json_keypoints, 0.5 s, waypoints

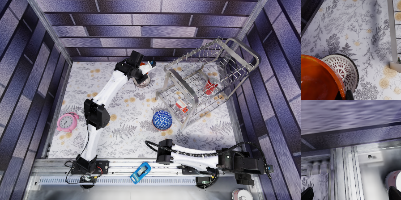R -22 -496 141, -5 -73 -69, -99 11 -5, 92. L 500 10 166, 42 -38 -82, -85 -49 -20, 6. Camera -86 -17 980, 46 -1 -89, 0 -100 1
{"right": {"points": [-16.3, -409.2, 223.3, 33.4, -502.5, 143.6, -77.8, -490.1, 138.4]}, "left": {"points": [450.0, 55.9, 264.7, 489.3, 3.2, 163.5, 511.6, 16.3, 168.8]}}

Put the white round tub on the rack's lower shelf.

{"right": {"points": [-46.3, -397.8, 213.5, -31.0, -501.2, 131.7, -134.2, -454.3, 131.6]}, "left": {"points": [449.9, 56.4, 266.5, 492.5, 5.4, 166.0, 509.4, 15.4, 170.2]}}
